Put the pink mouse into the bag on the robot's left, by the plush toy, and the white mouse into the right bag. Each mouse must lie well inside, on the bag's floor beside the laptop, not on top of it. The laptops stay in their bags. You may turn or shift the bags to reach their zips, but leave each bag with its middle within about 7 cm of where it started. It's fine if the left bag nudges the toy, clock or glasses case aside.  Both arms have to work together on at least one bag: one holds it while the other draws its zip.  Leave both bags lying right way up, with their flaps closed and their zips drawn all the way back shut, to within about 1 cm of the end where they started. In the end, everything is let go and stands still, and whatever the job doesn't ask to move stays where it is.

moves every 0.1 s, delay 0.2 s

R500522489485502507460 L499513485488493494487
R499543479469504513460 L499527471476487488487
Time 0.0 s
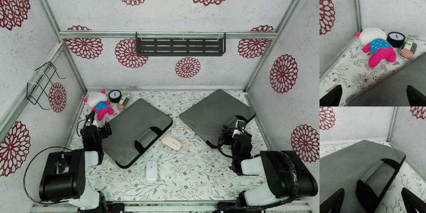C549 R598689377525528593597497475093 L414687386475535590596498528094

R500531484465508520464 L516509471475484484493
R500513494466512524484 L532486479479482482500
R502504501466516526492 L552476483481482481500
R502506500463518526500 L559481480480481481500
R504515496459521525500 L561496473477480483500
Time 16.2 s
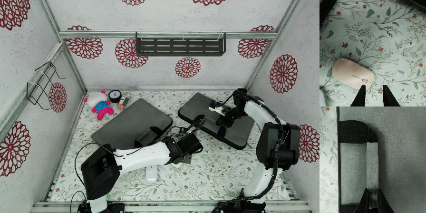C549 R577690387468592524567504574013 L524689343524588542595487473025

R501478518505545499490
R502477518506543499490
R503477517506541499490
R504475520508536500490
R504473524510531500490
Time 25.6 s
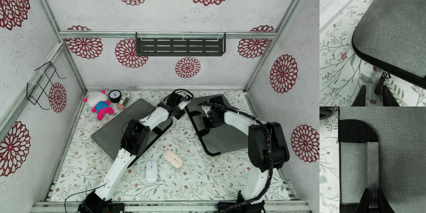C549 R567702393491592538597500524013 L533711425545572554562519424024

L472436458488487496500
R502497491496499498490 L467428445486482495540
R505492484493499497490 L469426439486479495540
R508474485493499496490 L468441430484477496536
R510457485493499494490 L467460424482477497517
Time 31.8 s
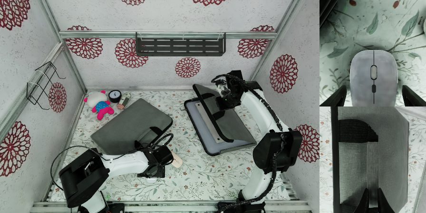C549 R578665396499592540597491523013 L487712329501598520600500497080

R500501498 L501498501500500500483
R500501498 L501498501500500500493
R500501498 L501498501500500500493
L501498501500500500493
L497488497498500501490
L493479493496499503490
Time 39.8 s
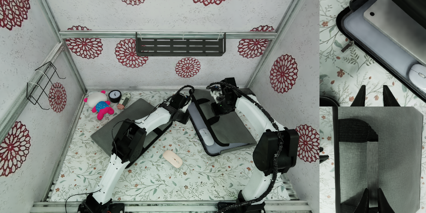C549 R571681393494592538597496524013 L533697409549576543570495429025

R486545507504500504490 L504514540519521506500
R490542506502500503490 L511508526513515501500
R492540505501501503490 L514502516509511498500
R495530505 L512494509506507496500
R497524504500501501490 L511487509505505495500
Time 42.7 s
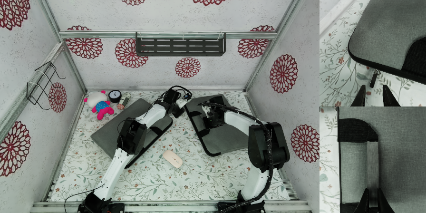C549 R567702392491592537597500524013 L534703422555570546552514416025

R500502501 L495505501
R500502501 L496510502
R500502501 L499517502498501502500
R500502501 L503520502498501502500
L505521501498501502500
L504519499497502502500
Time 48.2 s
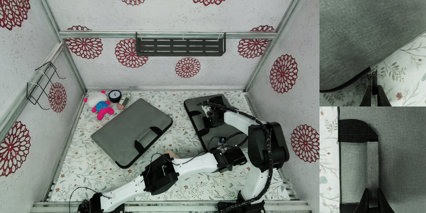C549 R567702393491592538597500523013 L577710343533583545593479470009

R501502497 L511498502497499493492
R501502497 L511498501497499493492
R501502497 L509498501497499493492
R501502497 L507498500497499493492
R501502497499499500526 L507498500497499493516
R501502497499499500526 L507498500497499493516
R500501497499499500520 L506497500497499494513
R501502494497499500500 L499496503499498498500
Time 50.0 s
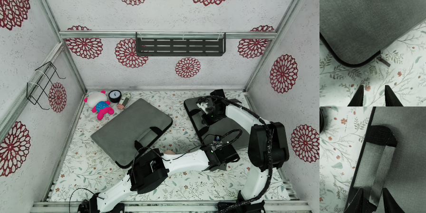C549 R559689396476591533578498562024 L563695342540582540589476461037

R428503525518437505500 L427483524507516506500
R431502527521439507500 L429482520507518506500
R438501531523447508500 L431477521507518505500
R446504531523453509500 L431475522508519504500
R458509525519464508500 L432478523507519504500
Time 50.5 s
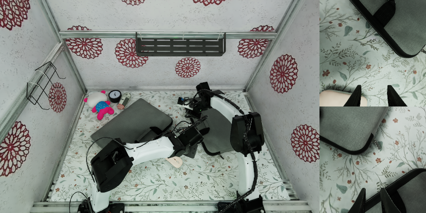C549 R533696409450584520516486598024 L528691354537584539585486450037

R466512522516473507500 L431484522507520506500
R478509511510483505500 L431489523507520507500
R485504504506489504500 L429492523506519508500
R490494502505493504500 L433497524506516507500
R492487504505495504500 L439500525506513506500
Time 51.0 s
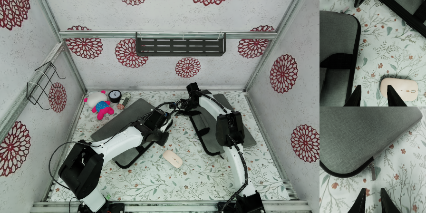C549 R523707416440579513487474596024 L497687369536584540579495439037

R493487504505497503500 L455510515504511505500
R493487505504497503500 L469518508502509504500
R494487505504498503500 L487520500500508502500
R494487504504498503500 L497519497499507501500
R495490502503498502500 L503511498500506500500
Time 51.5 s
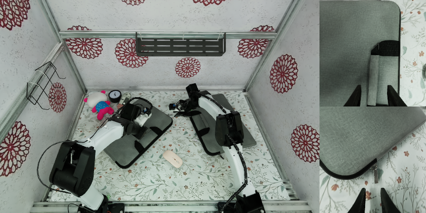C549 R522706416439578513485472595024 L475693376532586539576501435037

R496491502503498502500 L504504500500504499500
R497492502 L504500501501503499500
R498493502 L503499501501503499500
R499495502 L503500501
R500496502 L503500500
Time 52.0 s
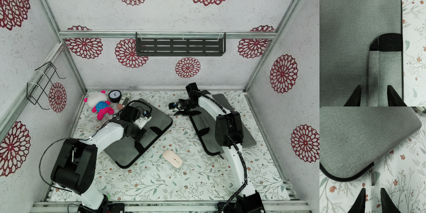C549 R521705416437577514484470594024 L475695376533586538575501433037

R500497501 L502500500
hold
hold
hold
hold
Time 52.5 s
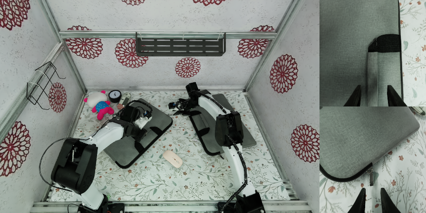C549 R521704417437576514484469594024 L476695376534586538573501432037

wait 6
R497504501499501502500 L501506503502500499500
R493509503498502504500 L502513507504500498500
R491513502498502504500 L501520504503500498500
R491520500496502503500 L500524501
R492524497495501501500 L500519499500500499500
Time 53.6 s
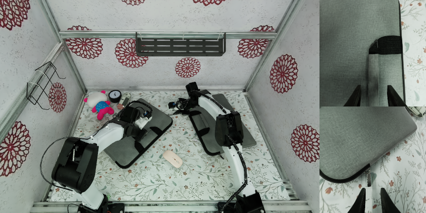C549 R520703418435574516485467593024 L476698377535585539573501432037

R494527496494501500500 L501514499
R497527496494501500500 L501509499
R499526496494501500500 L499509497
R501524497494502500500 L498509495
R501523497494502499500 L498509494497499502500
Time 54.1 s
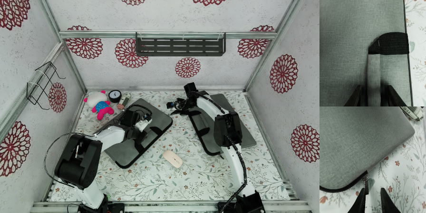C549 R517704418434573516485466593024 L477702378537583541573501431037

R502524496494502499500 L497509494497499502500
R502524496494501499500 L497509494497499502500
R502522496495501499500 L497509494497500502500
R502516496496501499500 L498508494497500502500
R501508498498501499476 L498508494497499502463
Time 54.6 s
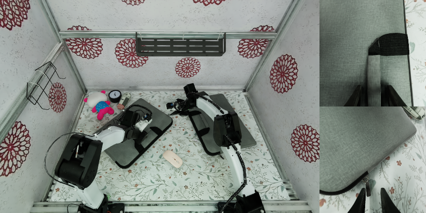C549 R517708418434574515486469594024 L477702378537583541573501431037

R500499500500500500476 L497508494497499502463
R500497502501500500491 L497508494497499502484
R500497502501500500491 L497508494497500502488
R500497502501500500491 L497507494497500502488
R500496502 L497507494497500502488
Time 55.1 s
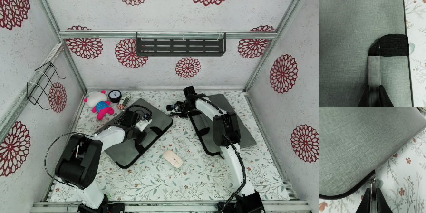C549 R517711417435575513486472595010 L477702378538583541573501432013

R502493503504500500491 L500503496497500502490
R503489505506501501491 L502498498497500502490
R512485498507502500491 L501498499497500502490
R520481492507504500491 L501499499497500502490
R525481483506505499491 L501499499497500502490
R525480478506506498491
R516482472505506497491
R506484467504506496491
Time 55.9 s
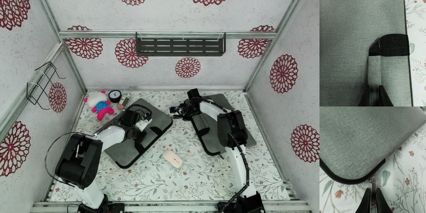C549 R524710410435574517492471595010 L477702378537583541573500432013

R492486467505504497491
R480487468506502497491
R469486468508499498491
R461483468511496499491
R457481466513495501491
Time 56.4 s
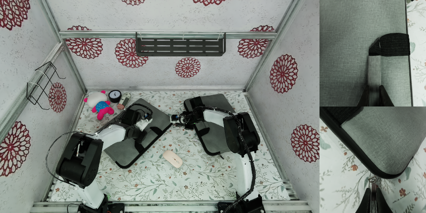C549 R520710393438576518495473596010 L477702378536585539573500432014

R457481465514494501491
R458481465515493502491
R457481465516492502491
R458483467514496502491
R459484468513501501491
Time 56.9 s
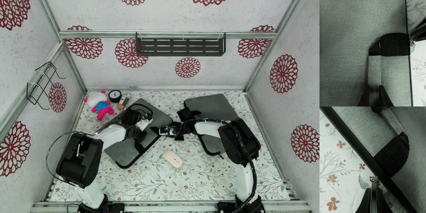C549 R506710377437576517489470595010 L477702378536585539573500432014

R459486463509508500491
R459488458506514499491
R456487453503517500490
R454487448501519501490
R455491447499517502490
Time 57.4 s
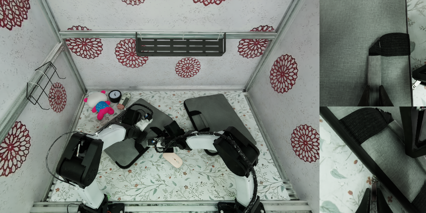C549 R489710359442577527500468595010 L477702378535585539573500432013

R458495447498515503490
R464496456498511503490
R468497463498507503490
R475496475498504503490
R481496483498503503490
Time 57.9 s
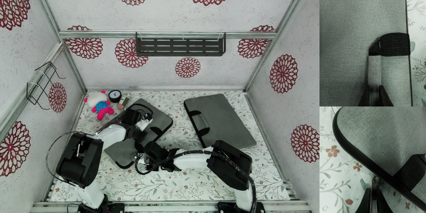C549 R475710342447578534512468594010 L477702378535585539573500432013

R490496493499503503490
R495496500499503503490
R497496502500502502490
R497496501
R497496501
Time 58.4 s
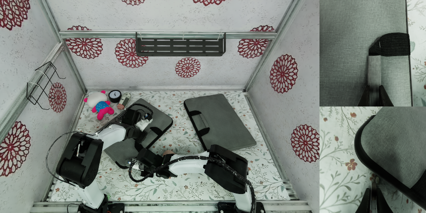C549 R472710338447578533514469594010 L477702378536585539573500432013

R497496501
R497496501500501502515
R497496502500501502515
R497496501501501502512
R497496502
R497496502
R498496503
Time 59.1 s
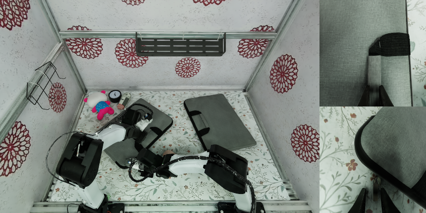C549 R472710338446578533515471594024 L477702378535585539573500432013

R511495496497502497500
R525494489493504492500
R541480484487509489500
R553463482482513489500
R565460490479520487540 L496496494498500502490
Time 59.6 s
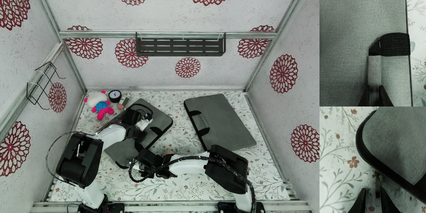C549 R475710336451582531517474595024 L477702378535585539573500432013

R574469498475524485540 L493493487494500504490
R580483509475529481537 L491475488495501505490
R583492512474530479517 L490457490496501505490
R572495512478528480509 L487443496498502505490
R559494513481526483500 L485438499499502505490
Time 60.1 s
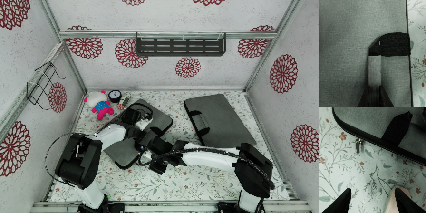C549 R497698339470593521543494590079 L476697377534586538573501432013

R543501511485520486500 L483439503500502505490
R533513508487516488500 L481439508502502505490
R527521498489510489500 L481444511503502504490
R522520493491506491500 L482449513505502503490
R516510492494502494500 L486462512505501502490
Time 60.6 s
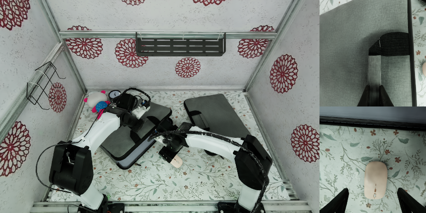C549 R511698348487598512566499575079 L472675381531586540573505432013

R513507492495501495500 L490472511504501501490
R513506492495501496500 L494480510504501500490
R513506492495501496500 L495484509503501500490
R512506492495501496500 L497487508503501500490
R512506492496500496500 L497488508503501500490
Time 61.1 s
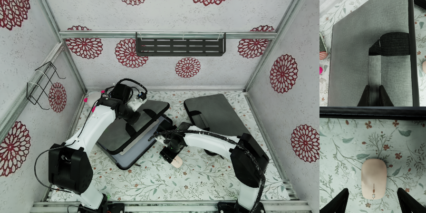C549 R512699348489599511567499574079 L469668383529586542573508432014

R511505493496500496500 L497488507503501500490
R509505494497500497500 L497488507503501500490
R506502497 L498490507503501499490
R503502498 L499493505503501499490
L500495504503501499490
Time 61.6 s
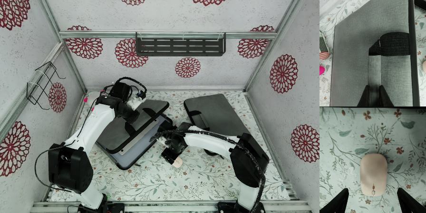C549 R515700346492599507567500574079 L468666384529586542573508432014

L501495504503501499490
L501495504503501499490
L501495504
L501496504
L501496504
L501496504
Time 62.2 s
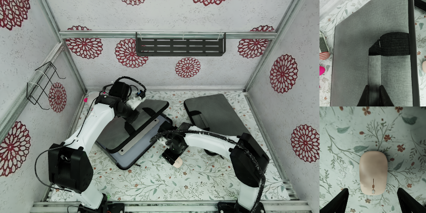C549 R515701345493600507567500574079 L468666384530586542573508432014

L501496504
L501496504
L501496504
L501496504
L501496504
L501496503
L501497503
L501497503
L501497503
L501497502
L501497502
L501498501
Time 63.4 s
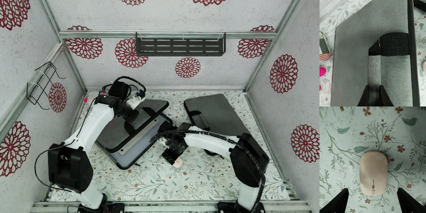C549 R515701345492599507567500574079 L468665385530585543573509432014

L501498501
L501498501
L501498501
L501498500
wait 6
R497509503501500501500
R495518505502500502500
R497525504
R498528502500500500500
R499526501
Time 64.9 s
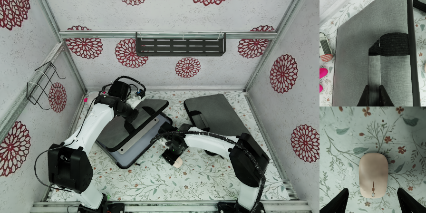C549 R515703346491599508567500574079 L468665385530585544573510432014

R500524500499500498500
R501517500
R500511501
R500509502
R500508501
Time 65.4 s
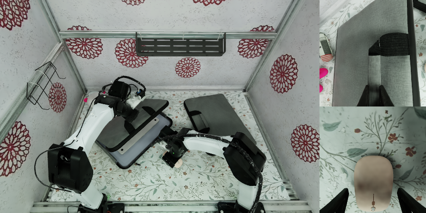C549 R515709345491599508567500574079 L468665385530585544573510432014

R501508501 L501501499
R501508500
R501507500
R500503500
R500500501500500500469 L501501499
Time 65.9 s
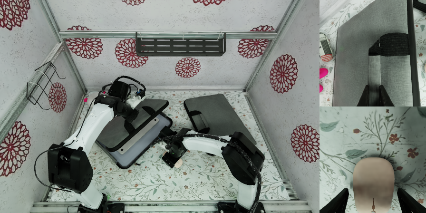C549 R515711345492599507567500574079 L468665385530585544573510432014

R500499501500500500469 L501501499
R499499501500500500483
R499500500500500500493 L501501499
R499499500500500500493 L501501499
R499499501500500500493
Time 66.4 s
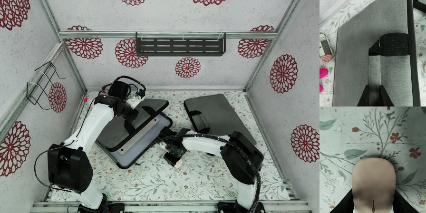C549 R515711345493599507567500574057 L468665385530585544573510432014

R500490499500494500490
R501480498500487499490
R490466503505473502490
R478455509511461507490
R466454513516449510490
R458457514520442511490
R448463515524438510490
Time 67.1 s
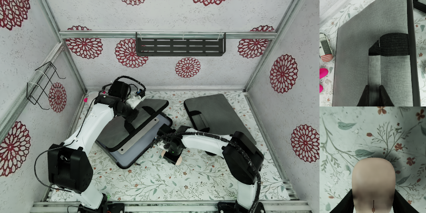C549 R512705348489599509542496591056 L468665385530584544573510432014

R441468516526437510490
R436474518528438509490
R435482520529440507490
R442492518527447504490
R448496515525454503490
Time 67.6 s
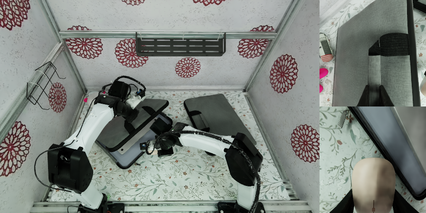C549 R493696355470593521472470591056 L468665385530584544573510432014

R455498514520465504490
R459499514516473504490
R467498512511483505490
R473497509507489505490
R481493504504493505490
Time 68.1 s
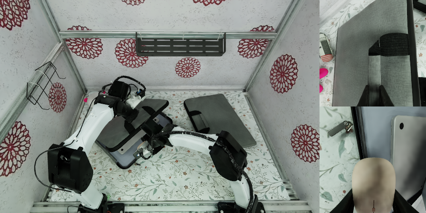C549 R480701361462589526439455565056 L468665385530584544573510432014

R484490501503495505490
R487489500502496505490
R488489499502497505490
R488489499501498505490
R488489499501498505490
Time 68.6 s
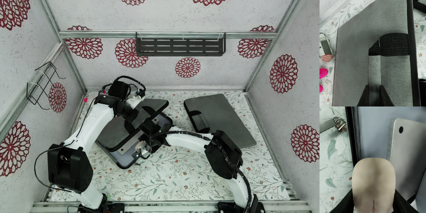C549 R479702362461588526436453561056 L468665385530584544573510432014

R489490499501498504490
R493493499501499503490
R497497499
hold
hold
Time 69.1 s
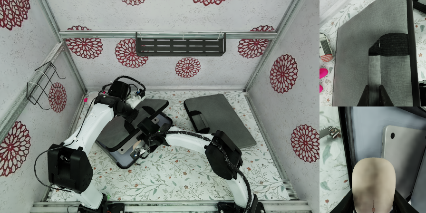C549 R475699362456586526437450559056 L468665385530584544573509432014

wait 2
R498506503
R495512506501500500490
R494518507
R494522508
R495519507
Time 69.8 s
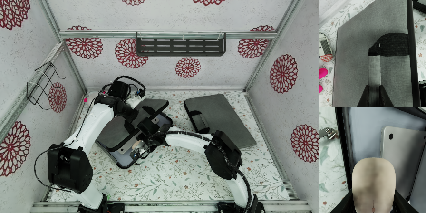C549 R474701363456586527437449559056 L468664385530584544573509432014

R496515507500500499490
R497509506
R497505505
R499503504
R499503504
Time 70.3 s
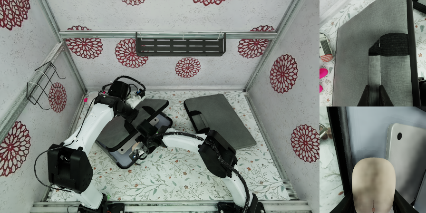C549 R473706364457586526436450559056 L468664386530584544573509432014

R499503504
R499503504
R500503503500500500514
R501503502500500500510
R501502501500500500507
R501502500
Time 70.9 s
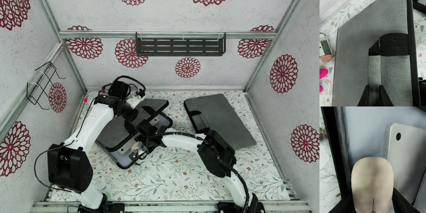C549 R472706364456586527436449558067 L468664386530584544573509432014

R502503499
R502503499
R502503499
R502503499
R502503499
R502502499
R502502499
R502502499
R502502499
R502502499
R502502499
R502502499
R502502499
R501501499
R501501500
hold
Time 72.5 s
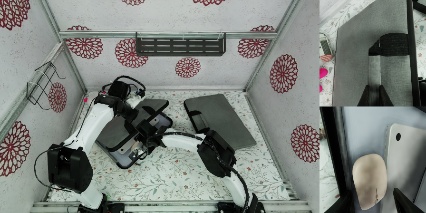C549 R472707364456586527436449558066 L468664385531584544573509432014

hold
R500487499498506504500
R500475498496511508500
R500458490491522518500
R501442481486532527500
R502451463479539531460
R496463453475542535460
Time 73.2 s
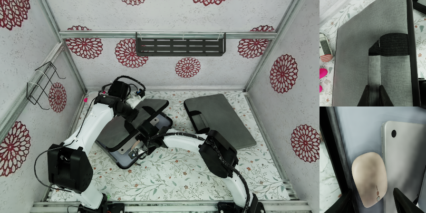C549 R476704362454585527451450571066 L468664385531584544573509432014

R491481447473539533477
R489491449473536530500
R486490465478530526500 L505504503503499499490
R484486477484525523500 L511508507506498497490
R482481492491518519500 L517526502505498495490
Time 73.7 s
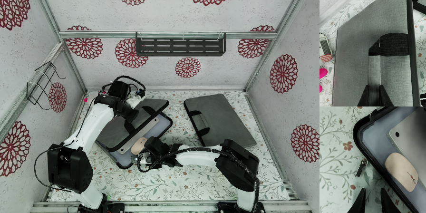C549 R480707339446580524499471596024 L468664385531584544573509432014

R483481499496513515500 L522539498505499495490
R484479504500508512500 L520545497505499495490
R487480504502506509500 L518547498505499496490
R490482503502504507500 L513546499504500497490
R491484503502503506500 L510546499503500498490
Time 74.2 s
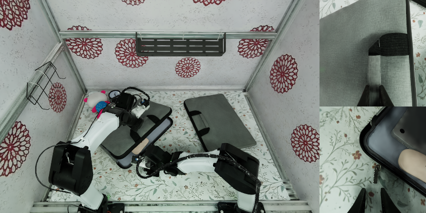C549 R477707336440577524515481597024 L475682380534585541573503432014

R492484503503502505500 L507543500501499498490
R492484503503502505500 L504540499500499499490
R492485502503502505500 L502531500
R493486502502501504500 L500524499500499500490
R495487502502501504500 L499516500
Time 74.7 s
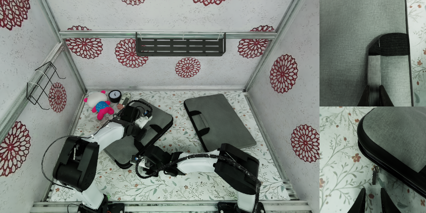C549 R476706336439575525517481597024 L477698378536585539573500432014

R497490503501500503500 L499511500
R498493502 L499508500
R499498501 L499508500
L499508500
L499508500
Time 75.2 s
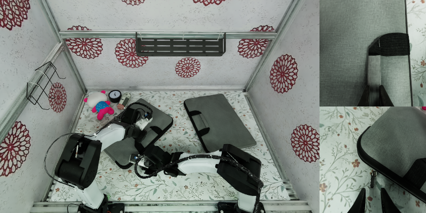C549 R475703337437573527519480596024 L477700378536585538573500432014

L499507500
L498504500
L498501501
hold
hold
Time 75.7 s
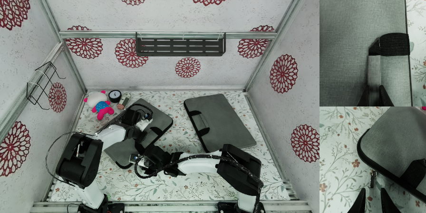C549 R475703337437573527519480596024 L477702377536585539573500432014

R497506502
R494511503501500501500
R493516504
R493522504500500499500
R495524503
R496521503
R497515502
